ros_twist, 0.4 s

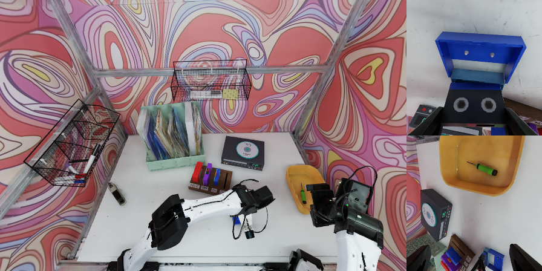R 197 -370 205, 61 -5 -79, -79 -9 -60, 86. L 231 -130 68, 38 -5 -92, -14 98 -11, 66. Camera -89 3 843, 70 3 -71, 1 -100 -3

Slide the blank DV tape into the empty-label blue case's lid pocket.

right_twist: {linear: {x: 0.000, y: 0.000, z: 0.000}, angular: {x: 0.00, y: 0.00, z: 0.00}}
right_gripper: {position: 0.086}
left_twist: {linear: {x: 0.000, y: 0.001, z: 0.000}, angular: {x: 0.00, y: 0.00, z: 0.00}}
left_gripper: {position: 0.025}
